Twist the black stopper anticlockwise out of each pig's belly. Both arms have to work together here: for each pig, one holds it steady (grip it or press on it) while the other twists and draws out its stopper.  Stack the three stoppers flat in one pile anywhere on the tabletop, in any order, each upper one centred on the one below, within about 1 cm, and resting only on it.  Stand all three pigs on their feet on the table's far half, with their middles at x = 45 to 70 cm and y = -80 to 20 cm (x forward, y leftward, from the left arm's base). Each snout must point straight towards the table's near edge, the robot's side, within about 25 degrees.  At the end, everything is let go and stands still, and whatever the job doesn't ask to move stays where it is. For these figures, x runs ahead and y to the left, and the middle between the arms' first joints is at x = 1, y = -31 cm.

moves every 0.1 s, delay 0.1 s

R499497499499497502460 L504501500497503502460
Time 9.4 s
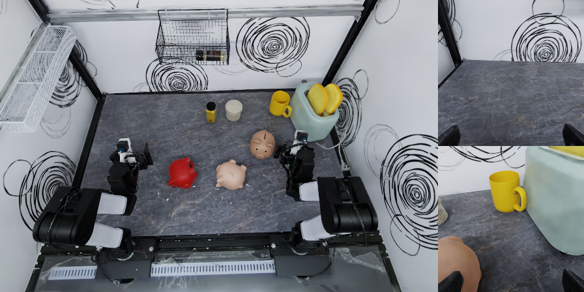C559 R570705374504531595600506494084 L416697365488514598599501512084

R497493497497495504460 L508502499495506503460
R496486496495490508460 L514501498492511506460
R496480495494487511460 L520498499489515508478
R495478496491484515465 L524498497487518509489
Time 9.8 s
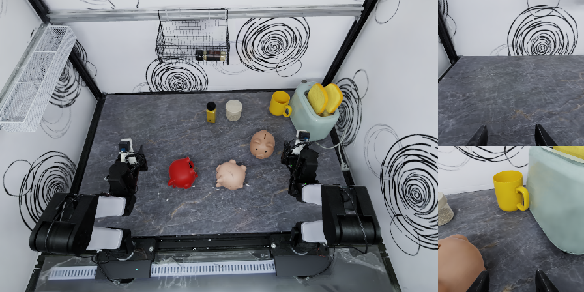C559 R572700373498532595599511499025 L419698364494520598600505505034

R491481494488482517484 L526500494485520510500
R486485491485480519500 L526506485483521509500
R482487487484479520500 L526509479482521509500
R476489485483478522500 L525507471483521508500
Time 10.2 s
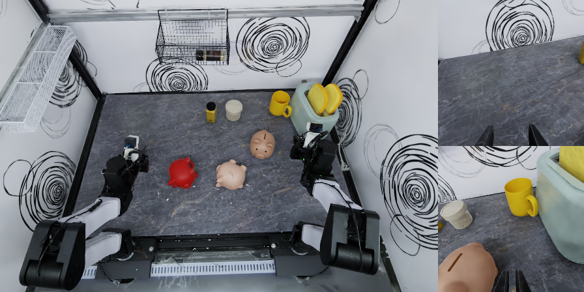C559 R572691372477539589595527513009 L426696360511534593598513483033

R471488484484479522500 L525505467484521508500
R465489484484479522500 L525504460485521507500
R462490483484481522500 L524505456485521506500
R471493486487486517500 L519505467488516504500
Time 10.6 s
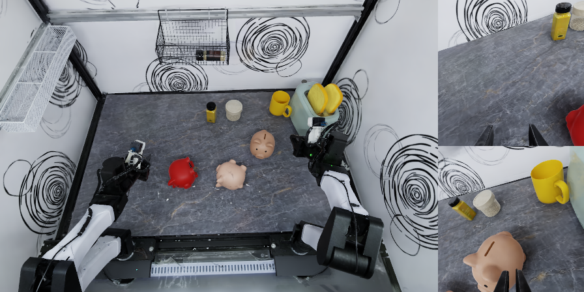C559 R565687370456544579587544523009 L431695351523544587593515467033

R470496487488488517500 L518505465488516503500
R467496488488488517500 L518503462489516502500
R468495491489489515500 L517500464491515502500
R466492493490489515500 L518497462492516501500
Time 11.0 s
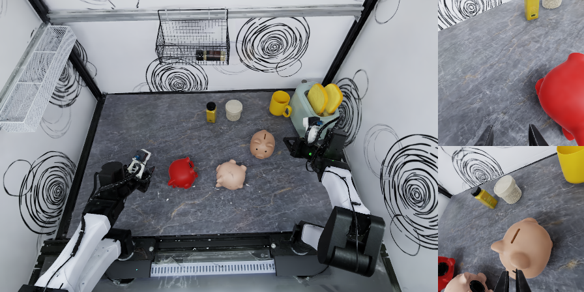C559 R558687366443545568577559525009 L436698340533553578588513454033

R466491493490489515500 L518499460491517501500
R465492493490490515500 L518501459490517500500
R466492493491490515500 L517502463491518500500
R470491494492491514500 L516503469492517499500
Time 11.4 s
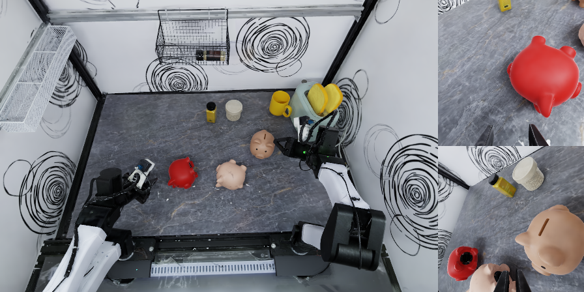C559 R548687364432544559567570526009 L440699330543560568580510441033

R473490495493492513500 L515502474494515499500
R477490497494494511500 L514498479496513498500
R481489498496494509500 L512495483498511498500
R487489500498496507500 L510494489499509498500
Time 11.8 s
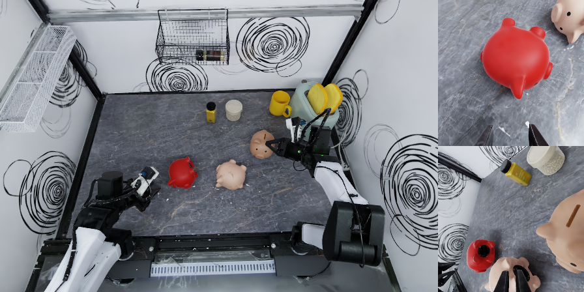C559 R542687362424541551558578523009 L443702323550565557572504431033

R488490500498496506500 L509493494500506498500
R488489500499496506500 L509493499501505498500
R486489500499495506500 L509494501502504498500
R486489500498495506500 L509496504502503498500
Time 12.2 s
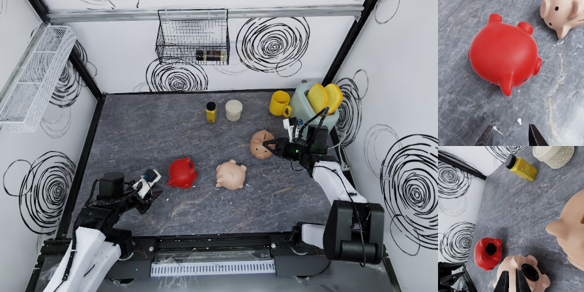C559 R539686361422540548554581521009 L445703322552566554570504428033

R487490500498495506500 L508496506502502497500
R490490500499496505500 L506496505502501498500
R493489501501496504500 L504497504
R495489502502497503500 L503497502
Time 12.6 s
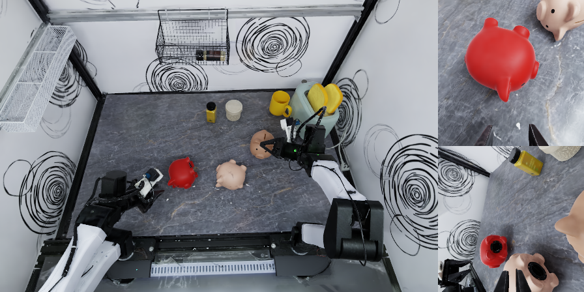C559 R538686361420539546552583520009 L446702323554565554568504427033

R495490502502497502500 L502498502
R495491502502497502500 L501498501
R495491502502497502500 L501499501
R496492501501498502500
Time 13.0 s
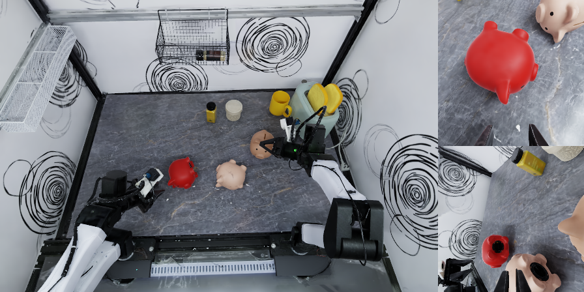C559 R537685361419537545551584521009 L447702323554564554568504427033

R498494501
R499497500
hold
hold
